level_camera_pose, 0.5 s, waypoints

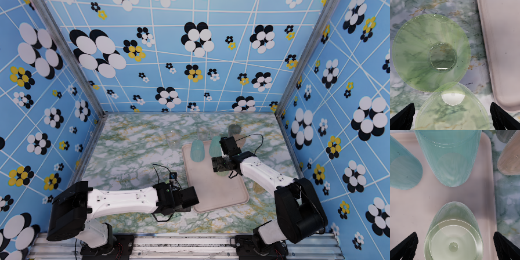R 137 790 441, -8 88 47, 98 0 17, 91. L -91 803 264, 0 93 38, 100 -1 2, 91. Camera 876, -1 77 64, 100 1 0
R534698360492588547598500517091 L477701316500593538600499502091

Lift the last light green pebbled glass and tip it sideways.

R532681358468582547595528516091 L477703316501593537600499501080
